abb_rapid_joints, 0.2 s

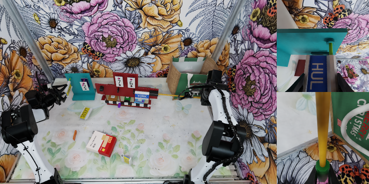R joints -16 99 88 -47 8 -98, 417 -445 180, 46 -27 -84, 86 -11 51, 17. L joints 24 122 65 52 62 -84, 512 364 154, 78 -63 -4, 2 -4 100, 54. Camera -135 -58 885, 65 -1 -76, -1 -100 1
T_ROB_R: MoveAbsJ [-16.3,99.5,88.3,-47.5,7.7,-98.0], vmax, fine, tool0;
T_ROB_R: g_MoveTo 17.4;
T_ROB_L: MoveAbsJ [23.6,122.0,65.3,51.7,62.5,-84.4], vmax, fine, tool0;
T_ROB_L: g_MoveTo 53.9;

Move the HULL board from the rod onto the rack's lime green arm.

T_ROB_R: g_MoveTo 3.6;
T_ROB_L: MoveAbsJ [23.3,123.7,67.9,50.5,62.4,-84.2], vmax, fine, tool0;
T_ROB_L: g_MoveTo 43.1;
